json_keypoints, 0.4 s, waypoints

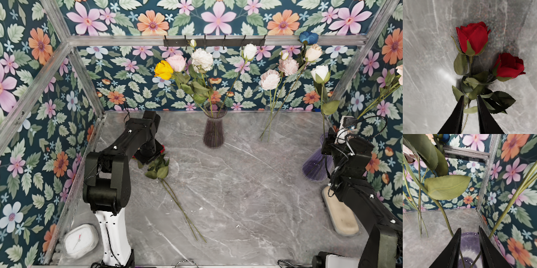R 412 -404 249, 96 -23 -14, -22 -97 10, 30. L 412 275 70, 13 11 -99, 72 -70 2, 23. Camera -119 61 886, 63 0 -77, 0 -100 0
{"right": {"points": [296.1, -376.3, 266.2, 417.1, -379.7, 247.0, 406.3, -428.0, 252.0]}, "left": {"points": [396.3, 261.7, 188.6, 427.0, 259.7, 70.7, 396.2, 289.6, 70.0]}}

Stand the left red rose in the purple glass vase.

{"right": {"points": [296.2, -376.3, 266.6, 417.3, -379.6, 247.7, 406.4, -428.1, 252.8]}, "left": {"points": [404.3, 268.2, 142.1, 436.9, 269.5, 24.6, 406.3, 300.7, 24.6]}}
